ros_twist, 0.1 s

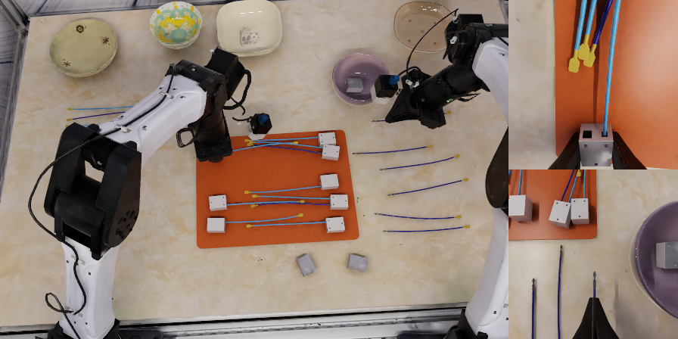R 434 -226 53, -5 56 -83, 100 6 -2, 1. L 379 126 15, -1 1 -100, -97 -24 1, 24. Camera 6 12 853, 37 4 -93, 1 -100 -4

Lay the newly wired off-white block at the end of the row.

right_twist: {linear: {x: 0.001, y: 0.001, z: -0.006}, angular: {x: 0.00, y: 0.00, z: 0.00}}
right_gripper: {position: 0.000}
left_twist: {linear: {x: 0.000, y: 0.000, z: 0.000}, angular: {x: 0.00, y: 0.00, z: 0.00}}
left_gripper: {position: 0.000}
